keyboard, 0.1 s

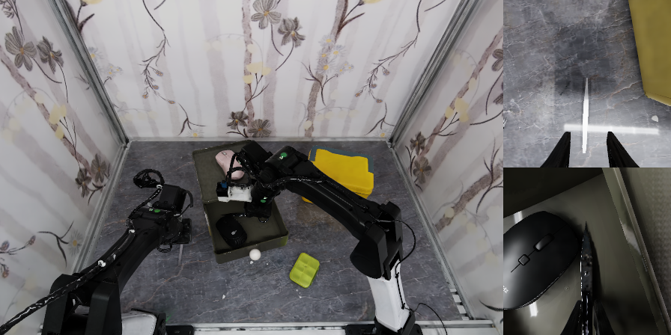R 1 708 411, -33 94 1, 8 2 100, 11. L -213 806 388, -3 95 32, 100 1 7, 32. Camera 886, 1 78 63, 100 -1 0

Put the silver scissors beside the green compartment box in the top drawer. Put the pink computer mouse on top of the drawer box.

R> x11 L> a2 f7 s6 k1 x1
